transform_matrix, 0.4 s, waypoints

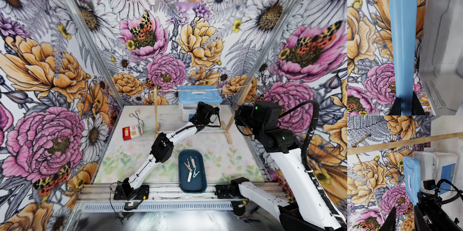R 322 -286 393, 93 -10 -36, -35 9 -93, 24. L 515 -147 257, 100 -5 -8, -8 -1 -100, 15. Camera -67 58 795, 65 -1 -76, -1 -100 0
right matrix: -0.125 -0.349 0.929 0.322 -0.991 0.092 -0.099 -0.286 -0.051 -0.932 -0.358 0.393; gripper: 0.024
left matrix: -0.047 -0.079 0.996 0.515 -0.999 -0.007 -0.048 -0.147 0.010 -0.997 -0.078 0.257; gripper: 0.015

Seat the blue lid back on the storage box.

right matrix: -0.129 -0.342 0.931 0.321 -0.990 0.095 -0.103 -0.286 -0.053 -0.935 -0.351 0.394
left matrix: -0.061 -0.099 0.993 0.516 -0.998 0.000 -0.061 -0.160 0.006 -0.995 -0.098 0.238; gripper: 0.000
